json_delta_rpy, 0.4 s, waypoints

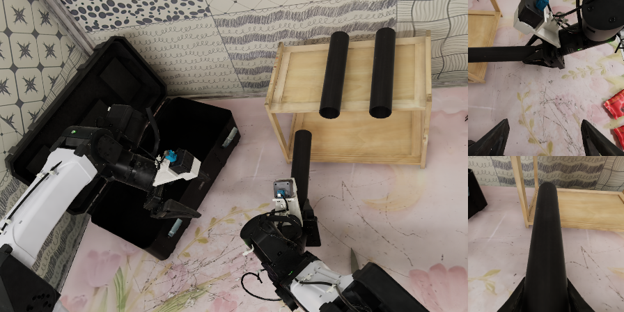R 371 -19 82, 90 6 -44, 7 -100 2, 37. L 326 148 207, -1 -71 -71, -100 0 1, 76. Camera 0 -205 866, 50 36 -79, 19 -93 -30

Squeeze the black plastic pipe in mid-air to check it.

{"right": {"position": {"x": -60.1, "y": 5.2, "z": 37.3}, "rotation": {"roll": -0.2, "pitch": 0.5, "yaw": 30.3}, "grip": 0.00}, "left": {"position": {"x": -0.2, "y": 0.4, "z": 0.1}, "rotation": {"roll": 0.0, "pitch": 0.2, "yaw": -0.1}, "grip": 0.81}}
